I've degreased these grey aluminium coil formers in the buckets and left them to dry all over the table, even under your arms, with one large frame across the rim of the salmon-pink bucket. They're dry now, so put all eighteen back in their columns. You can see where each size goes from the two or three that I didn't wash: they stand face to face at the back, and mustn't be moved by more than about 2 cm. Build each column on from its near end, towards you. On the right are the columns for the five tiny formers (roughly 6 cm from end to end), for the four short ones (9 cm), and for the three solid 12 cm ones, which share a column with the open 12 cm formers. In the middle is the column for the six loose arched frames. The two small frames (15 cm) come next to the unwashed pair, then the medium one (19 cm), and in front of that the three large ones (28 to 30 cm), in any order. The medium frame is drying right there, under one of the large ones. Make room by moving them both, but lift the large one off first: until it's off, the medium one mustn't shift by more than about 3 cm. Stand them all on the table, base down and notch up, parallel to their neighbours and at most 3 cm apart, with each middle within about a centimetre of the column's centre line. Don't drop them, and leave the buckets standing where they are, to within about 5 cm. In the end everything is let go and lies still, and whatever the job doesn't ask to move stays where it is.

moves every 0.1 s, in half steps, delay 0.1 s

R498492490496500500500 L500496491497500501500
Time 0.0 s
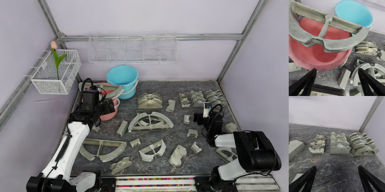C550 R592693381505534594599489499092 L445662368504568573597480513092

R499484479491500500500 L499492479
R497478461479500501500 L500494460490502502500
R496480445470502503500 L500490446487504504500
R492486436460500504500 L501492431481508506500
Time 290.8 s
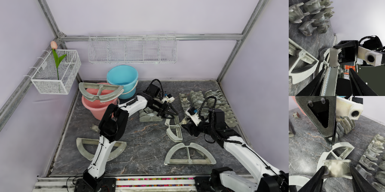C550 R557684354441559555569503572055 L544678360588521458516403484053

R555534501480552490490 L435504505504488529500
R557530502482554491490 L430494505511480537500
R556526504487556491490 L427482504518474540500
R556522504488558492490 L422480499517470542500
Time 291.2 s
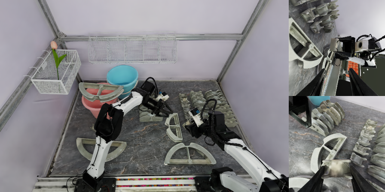C550 R564689354456566561584505555055 L536675362588532464527406480053

R556518504493560492490 L419490497516468544500
R558514504496562494490 L416502498512466544500
R560510505501564494490 L412514496509464545500
R559508507504562496490 L410518493508464542500
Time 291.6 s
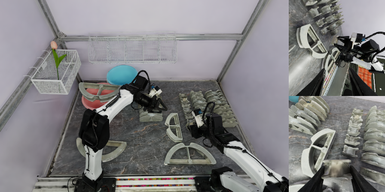C550 R569692354474571566594504533055 L525665361585550483544415471053

R557506511509560496490 L409516490507464539500
R546498512510546498490 L433524496503472530500
R531506518512532499490 L439524496503474526500
R520512523513522500490 L445530495500476522500
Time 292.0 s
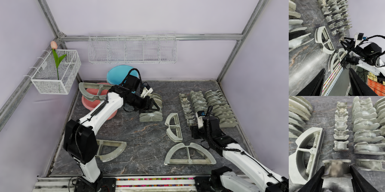C550 R575695353490572569599503511055 L514660358579561500559425470053

R513520524512514499490 L443532494500476522500
R510512521510512498490 L454524497498482517500
R509504518510508498490 L466522501498486513500
R508502515508506497490 L473530500495488511500
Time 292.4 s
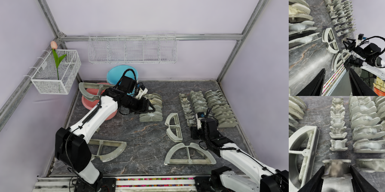C550 R576700354493571570600503507055 L508658357575566510565430470053

R508510511505504498490 L474534498492490512500
R508514506502504496490 L476532499493490510500
R509512504 L479526498494490508500
R508508506502504496490 L479528498494492508500
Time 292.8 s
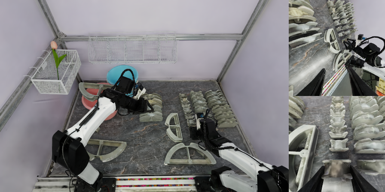C550 R575703355493572570600503507055 L505658356573567513568432471053

R506508505 L480526499494492508500
R506508505502502496490 L482528500494492508500
R506504505 L482532500492492507500
R508498506 L486534502490494506500
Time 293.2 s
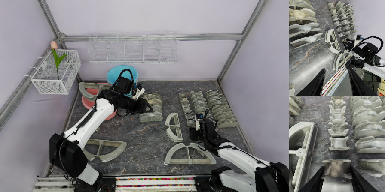C550 R575705354494573569600502507055 L504657355572567515568433470053

R505496507 L487534503490494506500
R506496505 L489534504490494506500
R506496505 L489534504490494506500
R506496505 L491530504491496504500
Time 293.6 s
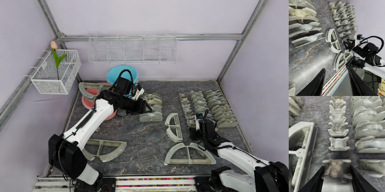C550 R575705355494572569600502507055 L503658355572568515569434471053

R507496504 L496522504494496504500
R507498504 L498516504
R508498502 L501514503
R505498503 L504510502
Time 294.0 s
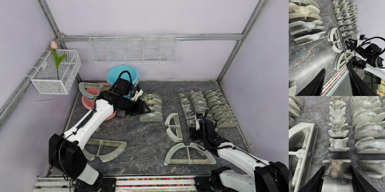C550 R575705355494572569600502507055 L502660355570569515571434474053

L502508501
hold
hold
hold
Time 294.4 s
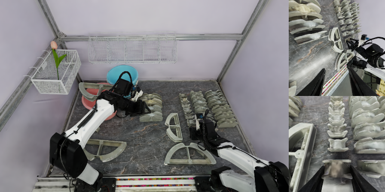C550 R576705355495571570600501506055 L502661355570570514571434475053

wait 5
R502502505
R502506510501502503490
R501512516
R497512519504500504490
R496508516506500505490
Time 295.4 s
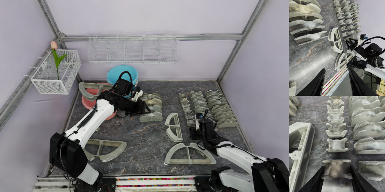C550 R577707356496572569600501505055 L502661356570570514571434475053

R496508509504498504490
R495510502501498503490
R496514496496498503490
R496518491495498502490
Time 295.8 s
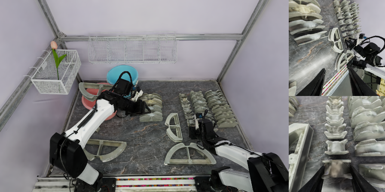C550 R577708358496571570600501505055 L502661356570570514571434475053

R496514491
R495510493
R496506496
R495506497
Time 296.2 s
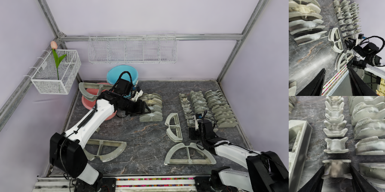C550 R577709357496572569600501505055 L502661356570570514571434475053

R497504496
R497506496
R496504496
R495502497
hold
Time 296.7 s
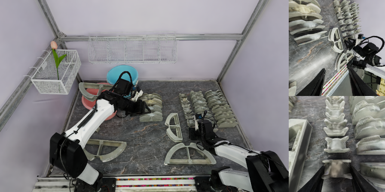C550 R577710357496572569600501505055 L502661356570570514571434475053

hold
hold
hold
hold
R500502500500500500514
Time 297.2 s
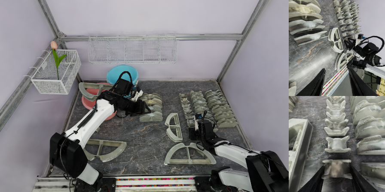C550 R576710357495572569600501506055 L502661356570570514571434475053

R500504500500500500514
R502502501500500500513
R502506496
R501502489
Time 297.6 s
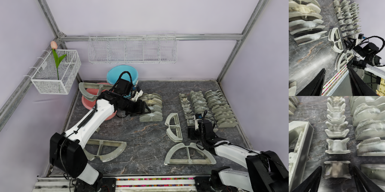C550 R576709358494571570600502506068 L502661356570570514571434475053

R500496482
R504486469
R507476459494502499500
R506478438481502497500
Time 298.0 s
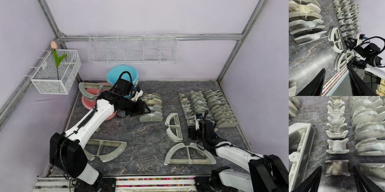C550 R576706357494570571600503506068 L502661356570570514571434475053

R507486423470502494500
R502486420453504495500
R496478427445504495500
R480468450439504496511
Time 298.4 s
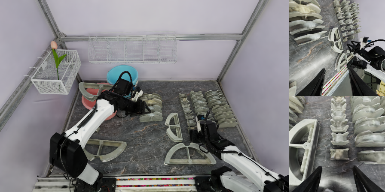C550 R575701349493576565600504507068 L502661356570570514571434475053

R465464467436502497511
R471478472447502498506
R468480479450502497508
R465478485448504496508
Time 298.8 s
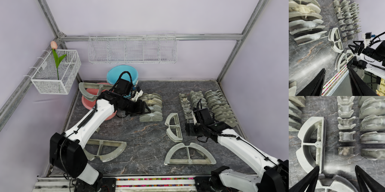C550 R569694349493589545600506505080 L502661356570570514571434475053

R447474503445504495508
R440474508443504494505
R441488502441506493500
R445498497442506491500
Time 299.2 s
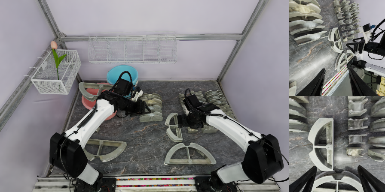C550 R559690356493597525600506503090 L502661356570570514571434475053

R469504482453506490500
R477510479464504491500
R483512476470502492500
R479512487475502492500
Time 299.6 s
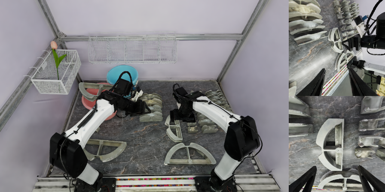C550 R551691359495600508600505500090 L502661356570570514571434475053

R481514493479502494500
R490514488483500494500
R497512487487498494500
R502512487490498493500
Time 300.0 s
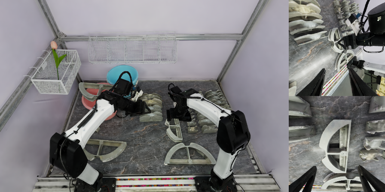C550 R547694361496600503600504499090 L502661356570570514571434475053

R500512491492498494500
R501514494494496495500
R500516496494496495500
R501514494494496495500
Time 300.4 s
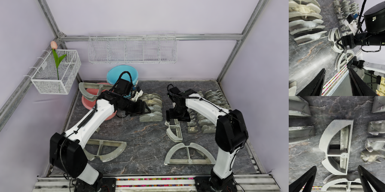C550 R547696362496600502600504500090 L502661356570570514571434475053

R504512488494496495500
R504508487492496494500
R506506483492496494500
R507506481490496493500
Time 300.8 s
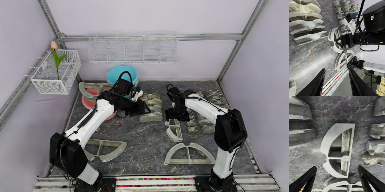C550 R546697363496600504600504500090 L502661356570570514571434475053

R507506481490496493500
R509506482490498493500
R509502487494498495500
R506498492
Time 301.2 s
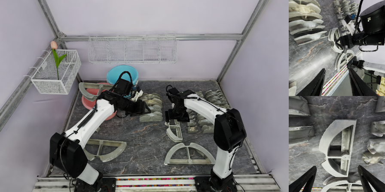C550 R546698362498600500600502500090 L502661356570570514571434475053

R504496497
R502496501
R501496503
R501496503
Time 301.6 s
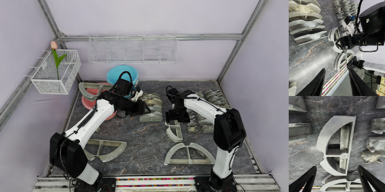C550 R547698361499600499600501501090 L502661356570570514571434475053

R498496504
R498496504
R498496504
R499496502
R499496502
R499496502
R496512504
R494526508506500501500
R494538508
R496548503
R499548502
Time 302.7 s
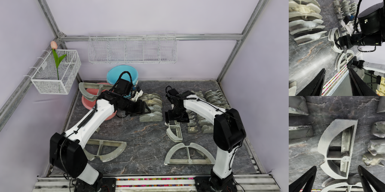C550 R546700362498600502600502502090 L502661356570570514571434475053

R499546502
R501544498
R504544493
R505540489495502497500
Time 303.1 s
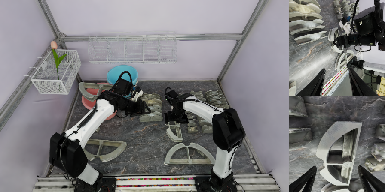C550 R545703363498600504600502502090 L502661356570570514571434475053

R506540487493502496500
R507540486491502496500
R506536487493502496500
R506532487493502496500
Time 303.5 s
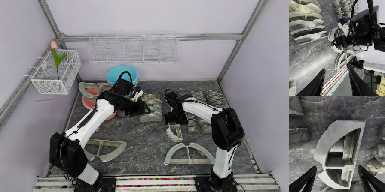C550 R546706363498600503600502502090 L502661356570570514571434475053

R505526489495502497500
R505524489495502497500
R506524487493502496500
R506524487493502496500
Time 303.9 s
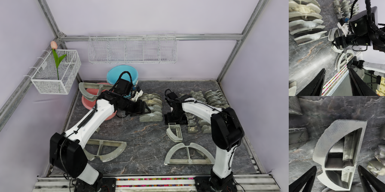C550 R546707362498600503600502502090 L502661356570570514571434475053

R505522489493502496500
R504514493
R501504498
hold
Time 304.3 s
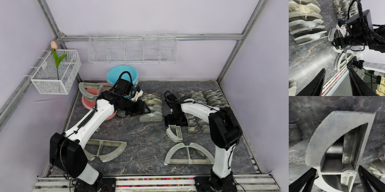C550 R546710361500600500600500502090 L502661356570570514571434475053

hold
hold
R500498500501500503460 L508504502498504495500
R499498502501500503460 L516508504497508492500
R496488504503500504460 L530516508496516485500
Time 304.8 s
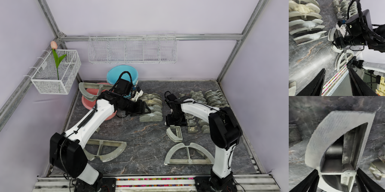C550 R546710361500600500600500501072 L503661355571569514570433475053

R495480506505498503460 L538524513496522478500
R495458506504500504460 L545530513494526472505
R494434508506500505460 L547530513494528468505
R492408507509508509490 L543526513495528466506
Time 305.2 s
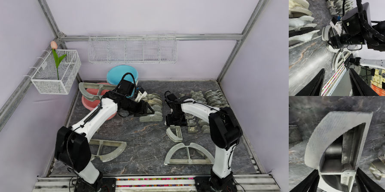C550 R547709361500600500600500501072 L508665356578563504561426471056

R488386510513518513490 L539524511496526464500
R483384516519528521490 L534522508495522466500
R479386519524536528490 L528522507496520469500
R478402522527542531490 L526520506495520470505
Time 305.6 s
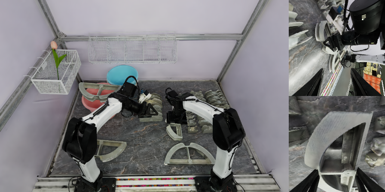C550 R546701361498600502600503493072 L514670357586550492545417468060

R478416527528544534490 L521520506495518470505
R482426522527546536490 L521526504492518471505
R485434517525548535490 L520530501490518470500
R488438514523544534490 L521532502490514475500
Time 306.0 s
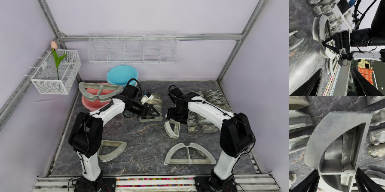C550 R544694361489599510596514474072 L517674357591538483532411468066

R489438517524538532490 L522530500490510479500
R489440521523532530490 L521522499492506485500
R489444521522524527490 L518514500494504490500
R491446522521518521490 L517512497494504495500
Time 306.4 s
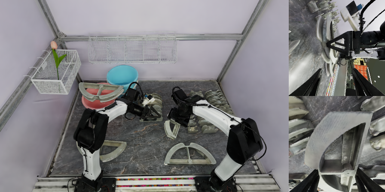C550 R544692359483597516588522458072 L520678358593530478523407470067

R495450520520512519490 L517516493492502498500
R496450516519510516490 L516522490490502502500
R499452515519508516490 L515524487490502502500
R499452515518508513490 L513524491491502504500
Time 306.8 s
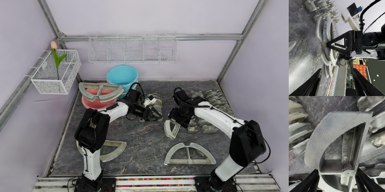C550 R545692359482597518585525453072 L522679357593528477521407471067

R496452518520506514490 L510522494494500504500
R494452521518504513490 L508520497494500504500
R493452523518502513490 L504518500494500504500
R492452525518500513490 L504516502494500504500
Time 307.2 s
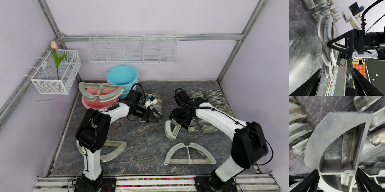C550 R546692358482597519583525451072 L523680356593528476521407471067

R490452524519500512490 L504516502494500504500
R491452522519500512490 L504514502494500504500
R489456521519500512490 L504510502
R490466520513500509490 L504504502
